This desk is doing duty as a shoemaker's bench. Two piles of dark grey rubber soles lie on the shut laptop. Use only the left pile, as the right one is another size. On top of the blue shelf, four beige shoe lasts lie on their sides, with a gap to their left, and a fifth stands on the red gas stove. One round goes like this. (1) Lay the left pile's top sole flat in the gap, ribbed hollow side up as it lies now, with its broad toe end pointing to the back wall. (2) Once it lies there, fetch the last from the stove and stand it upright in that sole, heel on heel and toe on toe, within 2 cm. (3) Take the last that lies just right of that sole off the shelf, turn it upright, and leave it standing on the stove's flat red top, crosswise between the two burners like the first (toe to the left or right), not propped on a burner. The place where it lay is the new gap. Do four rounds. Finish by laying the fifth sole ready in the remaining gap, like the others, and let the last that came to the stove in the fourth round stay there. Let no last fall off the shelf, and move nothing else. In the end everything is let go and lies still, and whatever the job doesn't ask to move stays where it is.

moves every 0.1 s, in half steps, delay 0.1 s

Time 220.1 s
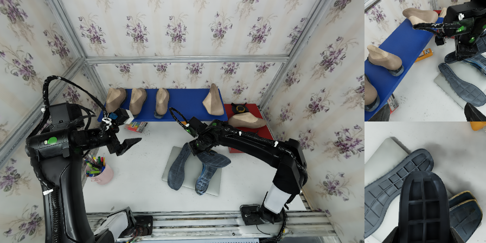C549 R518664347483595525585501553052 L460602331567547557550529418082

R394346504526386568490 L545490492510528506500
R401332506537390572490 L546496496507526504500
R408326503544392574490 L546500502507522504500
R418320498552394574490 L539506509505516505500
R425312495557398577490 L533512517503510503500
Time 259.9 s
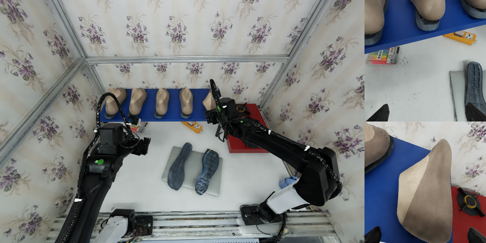C549 R546633388501544590595471513094 L454635345522560577596500473084

R497534530
R496522519
R497516513
R496518511
R498520511
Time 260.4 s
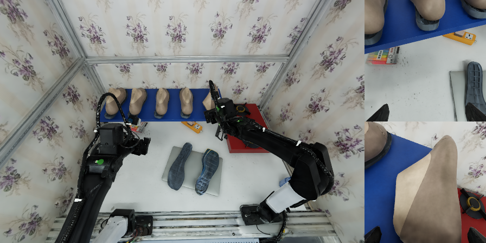C549 R546636392500544590595472514094 L454635345522560577596500473084

R498520511
R500518508
R499510504
hold
hold
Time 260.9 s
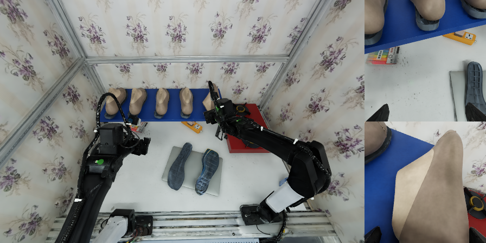C549 R546639393499546589595472515094 L454635345522560577596500473084

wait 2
R503502512
R505506523500502502500
R505510532
R501508533
R496502528
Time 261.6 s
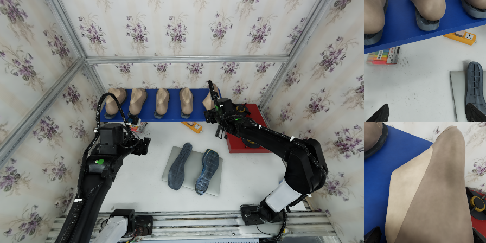C549 R547642397500547588595472515094 L454635345522560577596500473084

R495498524
R496494517
R498494511
R497492505
R497492505
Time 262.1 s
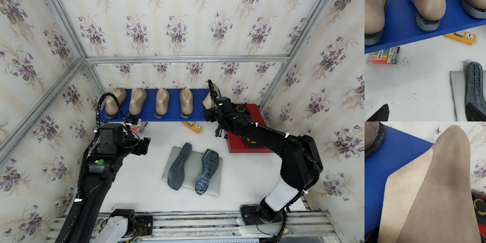C549 R547643399500547588595472515094 L454635345522560577596500473084

R497492503
R497492503
R499494502502500500460
R499498502502500500460
R500498500502502500460
R500498502502502500460
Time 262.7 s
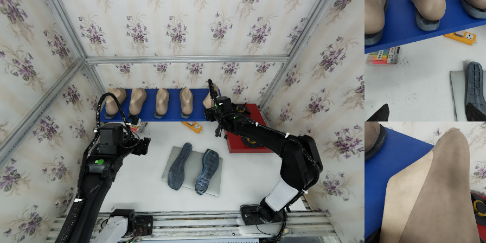C549 R546642399499546589595472515086 L454635345522560577596500473084

R500498502502502500460
hold
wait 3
R502472500506502501490 L508498490498508500511
R501448496510502500490 L516498480494516501511
R504416489515502501490 L530496460490528502506
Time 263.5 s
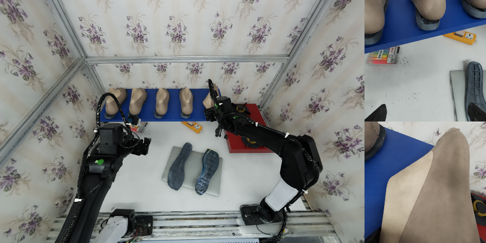C549 R547642400500546589595472515086 L454635344522561576596500472094

R504386483521502501490 L543490445488538501500
R506356462527502502490 L557482425487550499500
R506326445536500506490 L565480409485560497500
R507300414541492507490 L570476404484566493500
R510286393547486508490 L572474401481570490500
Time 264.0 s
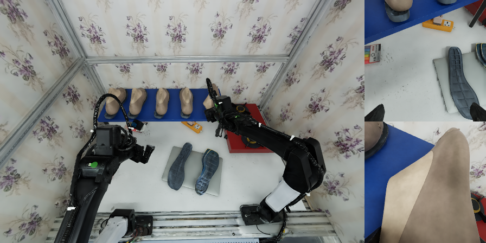C549 R546637395501547588593467517086 L461633334538566565587498451094

R512324372543462498490 L570470412482568486500
R510378358536442486490 L566466421484566483500
R498440359531424474490 L560464441487560478500
R479472363530412470490 L555460454488556476500
R467488364536404469490 L550456468492550473500
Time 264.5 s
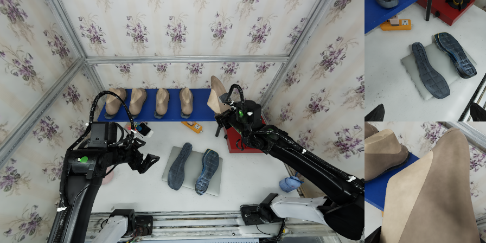C549 R548618370478534591582456536086 L471625322561566543565489425094

R462486363543400474490 L546450477496546472500
R456482362555398479490 L540452485498540472500
R450476362564398483490 L536450486500536471500
R439474370572398490490 L530452487500530473500
R433468380577398495490 L528456489498526474500
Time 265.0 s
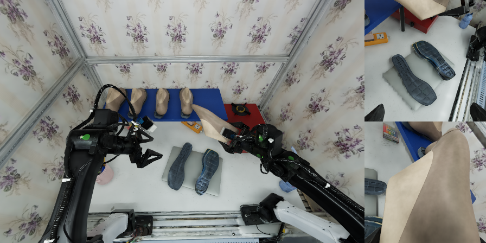C549 R545630346440535572541436565086 L477619323577559526545481413094

R433458405580404500490 L522462491499522476500
R433450421581410506490 L521468491497518478500
R433444448580420510490 L516474490498512482500
R431446467577426513490 L514480489497510486500
R439450477569436515490 L511482487497508488500
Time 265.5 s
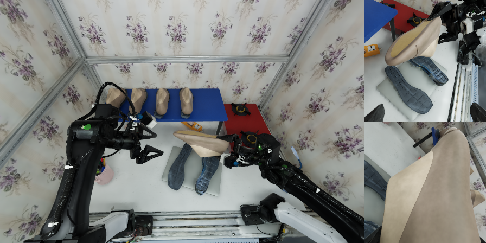C549 R533637335412524540502416554086 L479615323583552520535478409094

R452452478564444518490 L510484490497506488500
R465448473556454520490 L510486491495506489500
R475448471550460519490 L508488492496506491500
R485448469539470518490 L507490494496504493500
R491452469530476516490 L505494495497502495500
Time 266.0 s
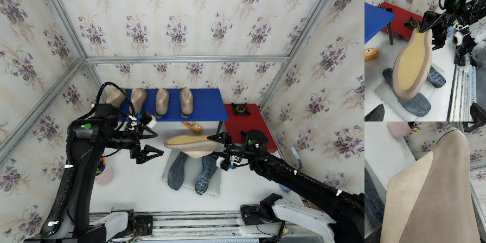C549 R527638336404515525495406535086 L480613323585549518532477408094

R497456470524482513490 L503496495
R498462474517484510490
R500468475514486509490
R500470475512488509490
R499472478510488510490
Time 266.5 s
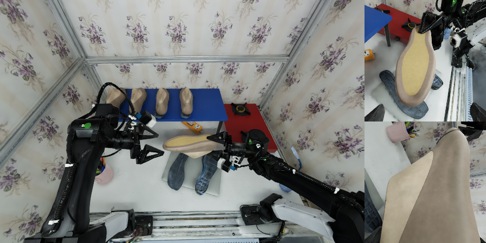C549 R526635335403511522496404529086 L480613322586548517532476408094

R500476482508492506490
R501482487505494505490
R501492496
hold
R501506504
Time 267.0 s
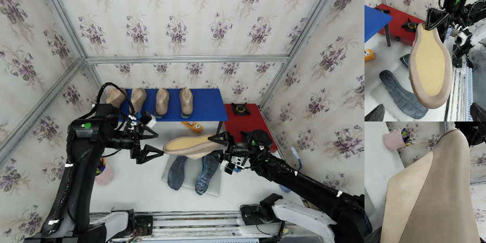C549 R526632332402506517498403523086 L480613322586548517532476408094

R501508504496504499490
R501508504496504499490
R501506504
R501504506
R501502504
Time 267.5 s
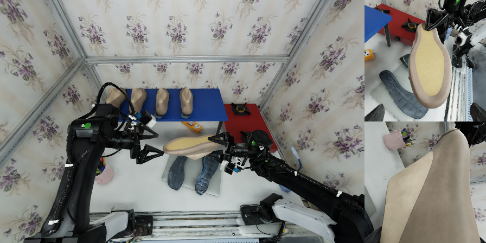C549 R526632332402506518499403525086 L480613322586548517532476408094

hold
hold
hold
hold
hold
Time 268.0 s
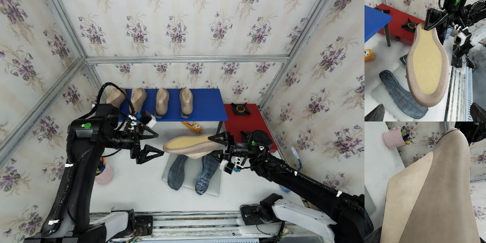C549 R526632332402506519499403525086 L480612322586548517532475408094

hold
L511506502
L524510505502498500500
L541520509
L553530515
L557536526502494500500
L558538536502492500500
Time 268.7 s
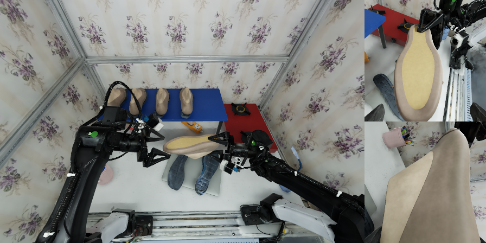C549 R526632332402506519499403525086 L487615320587548515530475408094

L557534540502490500500
L553528543504490501500
L545524537504492499500
L539522534506492499500
L523516530504492499500
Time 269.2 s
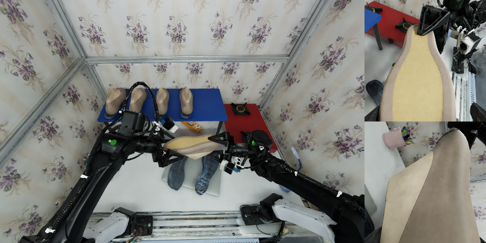C549 R526632332402506519499403525086 L498621323586548516531475408094

L514512524504494501500
L506508519504494501500
L506510515
L505512513
L503512512
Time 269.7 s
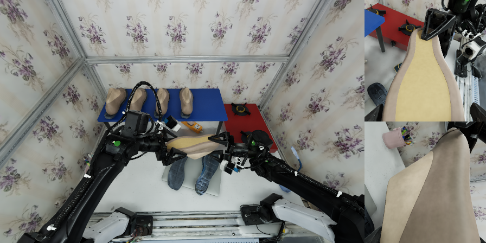C549 R526632332402506519499403525086 L499621325586547519533476409094

L502512510502500501460
L502508508502500501460
L503506503500500500460
L503504503500502500460
L503504503500502500460
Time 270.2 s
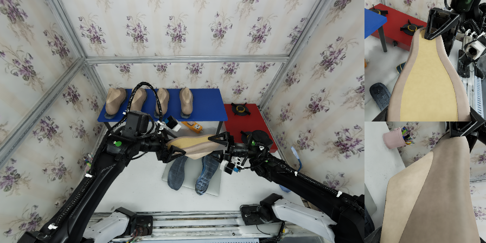C549 R527633332402507519498403525086 L500622326586548520534476409075

hold
hold
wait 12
R498498499493498497490 L497502497494498499490
R495500495487496495490 L495504497487498497490
R489502488469494491490 L488508493469494491490
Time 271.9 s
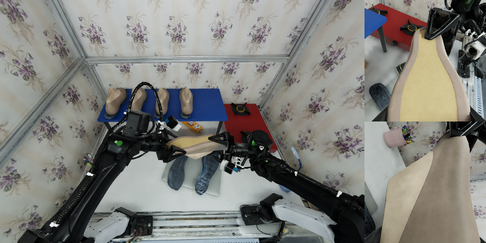C549 R527633332402507519498404526086 L500623326586547519534475409075

R485506481454490486490 L481512490454492486490
R479508472436486482490 L476516483436488482490
R478510466425484478490 L475520479425486478490
R477512464417482478490 L474524475417484478490
R476512460413482477490 L473524473415484477490
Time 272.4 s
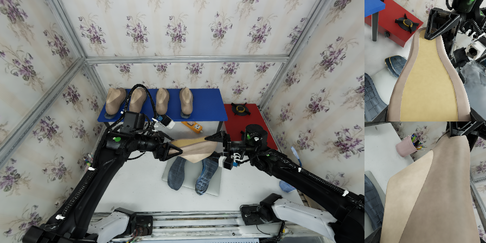C549 R524634331403521511488414550086 L496624326589543512535450421075

R480510459415482479490 L475522473417486478490
R482506459420484482490 L477518472421486479490
R487502462433486487490 L484512473434490482490
R492500465444488490490 L488508474447492485490
R496496472460490495490 L493504477463494490490
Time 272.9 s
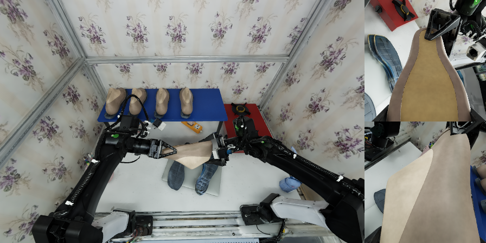C549 R520636327406535493474445579086 L491629323594535503532418453075

R499494478471492498490 L497500480474496494490
R500494482480494501514 L498498484481498496490
R498492484482494502510 L499496486485498497490
R498492484484494502509 L499496486485498497490
R502500483485492499500 L500488484488500494490
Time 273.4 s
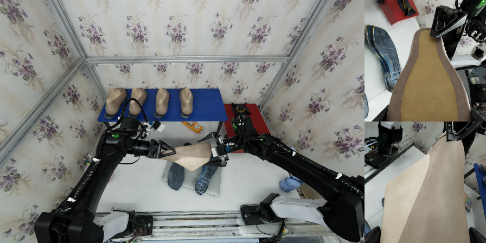C549 R519634326406533490473450582094 L491631323593536503534415461075

R505510485487494497500 L502482483492502492490
R507528484484496493500 L504472489499502488490
R526530490483498490500 L504470493504502489490
R542522496488500491500 L505470495506502488490
R562508502490500492500 L505472495507504488490
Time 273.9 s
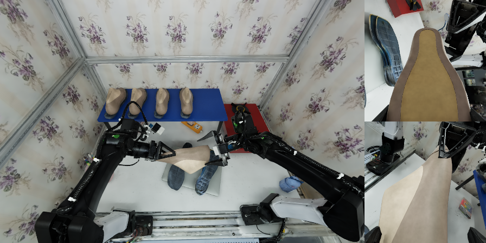C549 R520633325406532486471453584094 L490632321593537501536413467075

R573490506497500495500 L504476499508504490490
R574482499500498490500 L502482501506502492490
R572488490498498482500 L503488503505502497490
R561500478503512460500 L501492504506502499490
R553510471506526439500 L501494504
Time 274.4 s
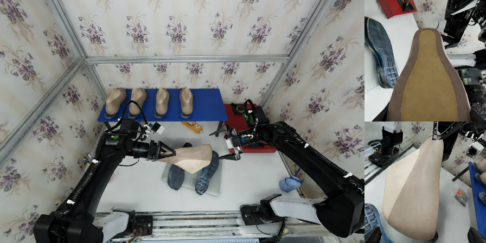C549 R532628330407536491473452583094 L491629321594533500531411466075

R555502479515548431500 L499498502
R560484494523566431500
R576466517527586447500 L510488518491498504490
R589456537528600461500 L520470534479496507490
R596452550526602478500 L541448562464490512490
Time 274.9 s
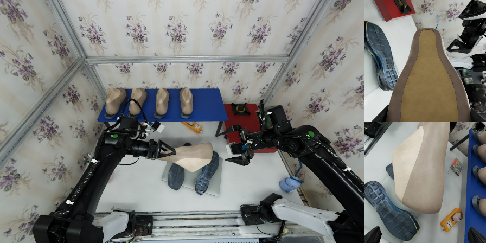C549 R539620325423560522481446582094 L492626322595532500530412464075

R597446556527600492500 L555440580447484520490
R590448561527590502500 L570444589434476525490
R582450563528582508500 L577452595427470529490
R571456560527570510500 L586468589423462532490
R562464554523560511500 L594478585421456533490
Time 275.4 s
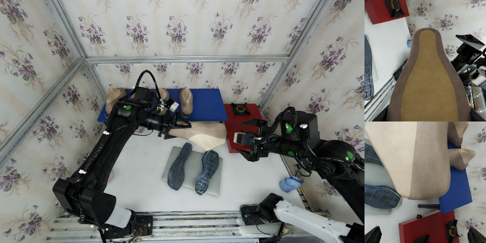C549 R553610331446555564519434573094 L507608337593536494535407487075

R552476546518546508500 L597494574423452530490
R542482538516538507500 L600506569425448530490
R531488528513528503500 L596524562430446526490
R525494521511520502500 L594536560436446523490
R520498516508516500500 L584550554445448519490
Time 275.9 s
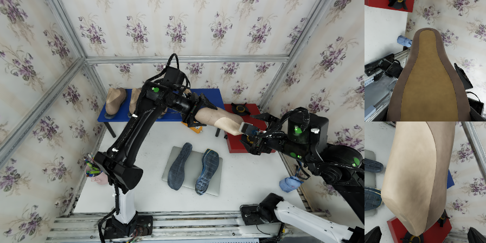C549 R559605336457546578537431562094 L529602345590543491544416532075

R518500514506512499500 L581552559456450514490
R515500513506512499500 L571548560468452512490
R515498511506510499500 L565546559477456507490
R512500509503508497500 L553544560485460506490
R508500506503506497500 L542540558491464506490
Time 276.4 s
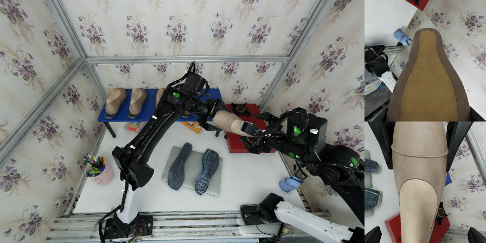C549 R560606337460545580539430559094 L545610346588547491541435564075

R505498505 L528528557499470504490
L516518554505474503490
L512516551509476504490
L509518547510478506490
L506518546512480506490
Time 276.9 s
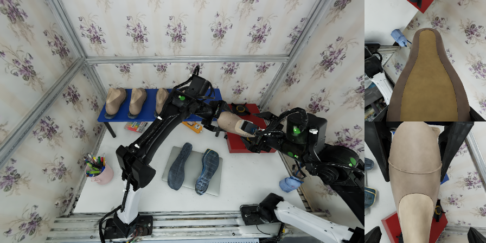C549 R561605338463544582540429557094 L547612347588547493538438569075

L506516546512480506490
L506516542511482504490
L504510536511486504490
L504504526509490502490
L500496516509492502490
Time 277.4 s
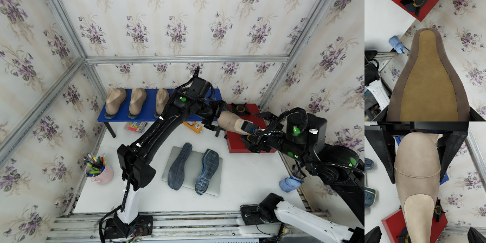C549 R561605338463544582540429557094 L548615351587549499536438570075

L500492510506496501490
L499490504
L500490500
L500490498
L499494496
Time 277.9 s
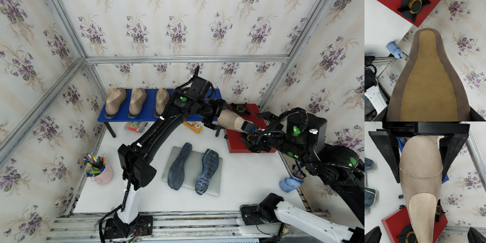C549 R561605338463544582540429557094 L548615353587549503534436569075

hold
L499502496
L499502496
hold
hold
hold
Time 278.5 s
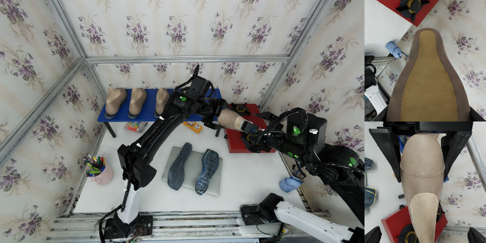C549 R561605338463544582540428557094 L548614353587549503534436569075

hold
hold
hold
R496520517499502504500
R490540537499504506500
R479554562497504507500
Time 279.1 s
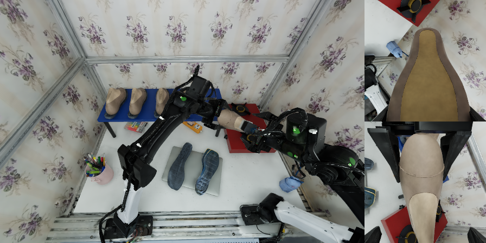C549 R561608339464544582541429557094 L548614353587550503534436569075

R467550577500502508500
R459536581504498507500
R458528575506498507500
R466514559508498508500
R476502547508498508500
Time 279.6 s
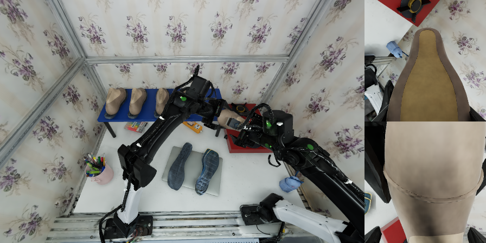C549 R556619352465548580542431559094 L548614353587550503534436569075

R484496530508498506500
R490496519505498505500
R492500510
R496502507
R497506505
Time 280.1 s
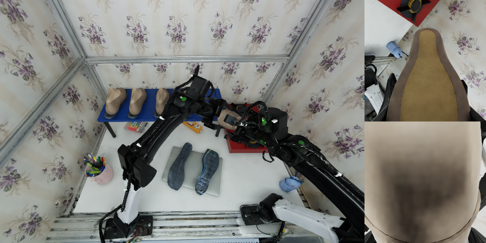C549 R554618356463544582543430557094 L548614353587550502534436569075

R497508505
R497508505500500500460
R497506503498500500460
R499502504500500500460
R501502504500502500460 L500496498
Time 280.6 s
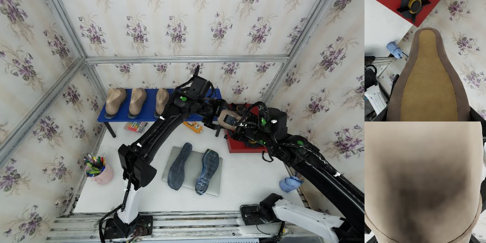C549 R553618356462543582543430557077 L548615354587550503535436569075

R500502502500502500460
L500498498
L499498496
L501498496
L500498498
L501498496
L499498496
L500498498
L501498496
L501498496
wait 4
L501498498500500498520
L501498498500500498520
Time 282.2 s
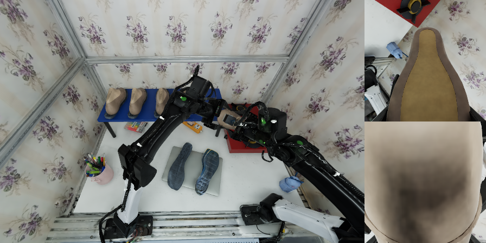C549 R553619357462543582543430557077 L548615354587550502535436569076

L500498498500500498518
R500474500507498503490 L490520509498492509500
R496450501515496505490 L487542522495488515500
R494446501518494506490 L489554523492488518500
R494446501518494506490 L468538522491490516500
